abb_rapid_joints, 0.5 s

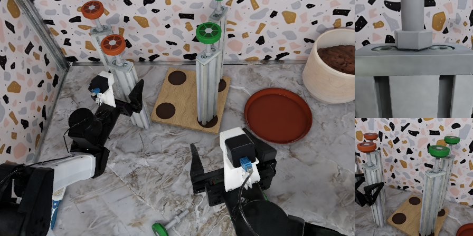R joints 74 65 67 -13 55 8, 216 -36 406, 94 32 -11, 32 -95 3, 86. L joints -8 102 44 66 13 -1, 484 209 248, 93 -33 15, -34 -94 0, 92. Camera 0 -10 853, 51 10 -85, 6 -100 -8
T_ROB_R: MoveAbsJ [74.3,64.9,67.1,-13.1,54.7,7.9], vmax, fine, tool0;
T_ROB_R: g_MoveTo 86.1;
T_ROB_L: MoveAbsJ [-7.6,102.1,44.2,66.3,12.9,-1.4], vmax, fine, tool0;
T_ROB_L: g_MoveTo 92.0;

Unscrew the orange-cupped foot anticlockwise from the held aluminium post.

T_ROB_R: g_MoveTo 87.5;
T_ROB_L: MoveAbsJ [-7.6,102.1,44.3,66.6,12.6,-1.1], vmax, fine, tool0;
T_ROB_L: g_MoveTo 52.5;
